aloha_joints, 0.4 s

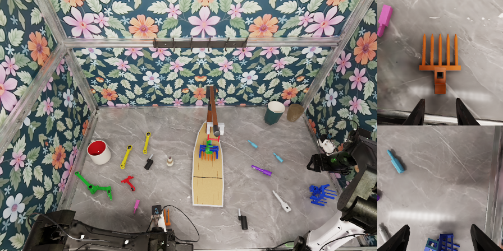R joints -34 100 74 -54 -16 -32, 317 -465 95, 28 13 -95, 0 -99 -14, 78. L joints -91 67 32 -59 -28 -99, 79 167 52, 47 5 -88, 11 -99 0, 41. Camera -107 72 900, 63 -1 -78, -1 -100 0
[-1.581, 1.161, 0.552, -1.025, -0.493, -1.725, 0.43, -0.593, 1.737, 1.289, -0.942, -0.283, -0.552, 0.82]

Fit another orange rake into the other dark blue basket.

[-1.581, 1.161, 0.552, -1.025, -0.493, -1.725, 0.44, -0.592, 1.828, 1.482, -1.369, -0.014, -0.366, 0.84]
